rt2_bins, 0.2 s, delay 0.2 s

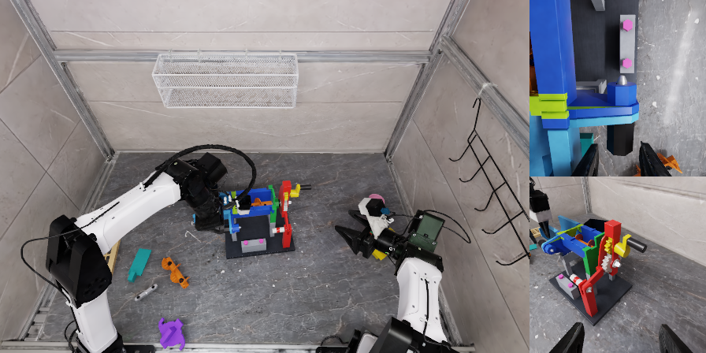R 287 -287 217, 65 72 -25, 74 -67 0, 60. L 310 55 158, 4 -25 -97, -99 -14 0, 35. Camera -115 -77 873, 65 1 -76, 1 -100 0

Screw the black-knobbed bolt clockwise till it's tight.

0 128 128 128 128 128 128 91 128 128 127 128 128 128 163
